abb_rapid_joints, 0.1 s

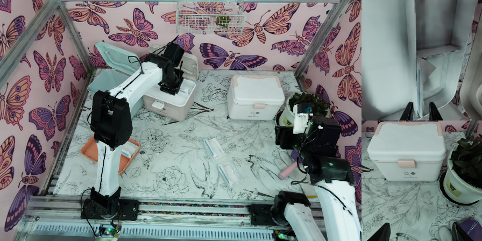R joints -6 34 38 -38 -5 -3, 242 -312 211, 82 0 -57, 1 -100 0, 69. L joints -26 120 112 -53 -2 -93, 471 82 161, 43 -18 -88, 82 -33 47, 16. Camera -161 37 842, 56 3 -83, 4 -100 -1
T_ROB_R: MoveAbsJ [-5.9,34.2,37.8,-38.1,-4.8,-3.0], vmax, fine, tool0;
T_ROB_R: g_MoveTo 69.5;
T_ROB_L: MoveAbsJ [-26.2,120.5,112.0,-53.5,-1.6,-93.0], vmax, fine, tool0;
T_ROB_L: g_MoveTo 16.2;

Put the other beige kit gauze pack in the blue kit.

T_ROB_R: g_MoveTo 69.7;
T_ROB_L: MoveAbsJ [-26.2,123.2,113.2,-53.3,-1.8,-92.9], vmax, fine, tool0;
T_ROB_L: g_MoveTo 15.7;
